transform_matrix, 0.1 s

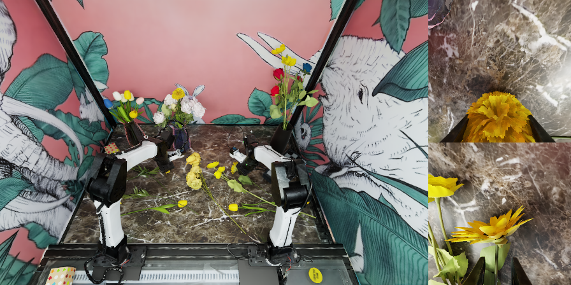R 375 -214 43, 14 18 -97, 64 -76 -5, 28. L 405 184 49, 23 7 -97, -83 -51 -23, 58. Camera -118 -53 882, 63 -2 -77, 0 -100 2
right matrix: 0.753 0.643 0.140 0.375 0.620 -0.764 0.178 -0.214 0.221 -0.048 -0.974 0.043; gripper: 0.028
left matrix: 0.515 -0.826 0.229 0.405 -0.855 -0.513 0.071 0.184 0.058 -0.232 -0.971 0.049; gripper: 0.058

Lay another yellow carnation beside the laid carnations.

right matrix: 0.755 0.643 0.132 0.373 0.620 -0.764 0.177 -0.215 0.215 -0.052 -0.975 0.043; gripper: 0.029
left matrix: 0.517 -0.824 0.230 0.406 -0.854 -0.516 0.071 0.183 0.060 -0.233 -0.971 0.051; gripper: 0.054
